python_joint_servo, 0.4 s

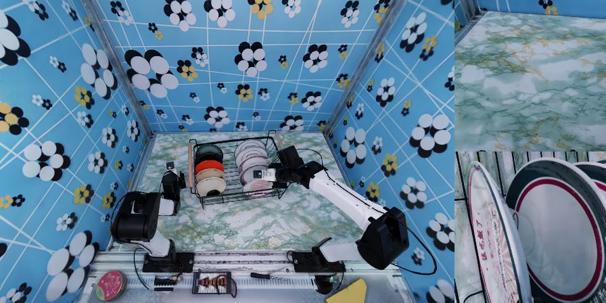R joints 28 79 63 -41 -8 -64, 304 -117 167, 41 38 -83, 90 -2 44, 5. L joints -1 91 20 49 -14 -3, 381 332 76, 90 20 -38, 21 -98 -3, 54. Camera -134 56 882, 64 1 -77, 0 -100 -1
right.servo_j([0.491, 1.378, 1.104, -0.713, -0.135, -1.118])
right.gripper.move(0.005)
left.servo_j([-0.019, 1.583, 0.350, 0.850, -0.236, -0.056])
left.gripper.move(0.054)

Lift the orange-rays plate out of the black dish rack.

right.servo_j([0.341, 1.344, 1.246, -0.846, -0.366, -1.076])
right.gripper.move(0.000)
left.servo_j([0.217, 1.197, 0.425, 0.323, 0.044, -0.072])
left.gripper.move(0.036)
